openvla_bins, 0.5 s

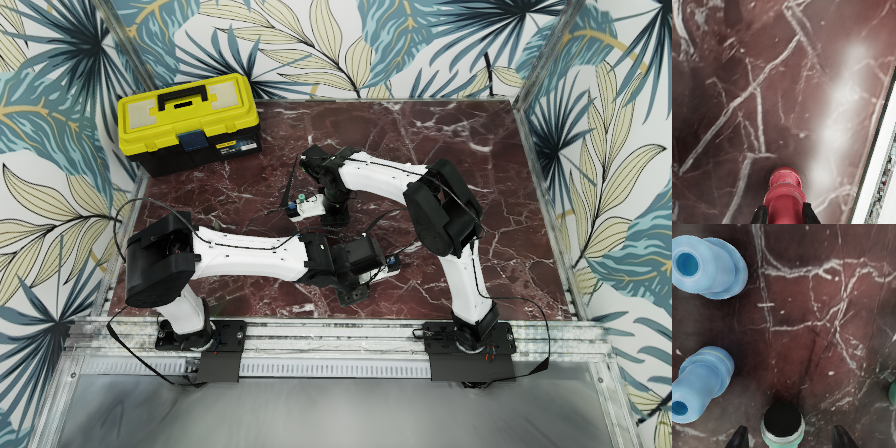R -17 -8 953, -13 46 88, -16 -89 44, 43. L 57 143 843, 38 33 86, 26 86 -44, 17. Camera 879, -2 -46 -89

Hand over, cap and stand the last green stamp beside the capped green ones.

128 129 130 129 128 128 121 127 130 131 128 127 129 0
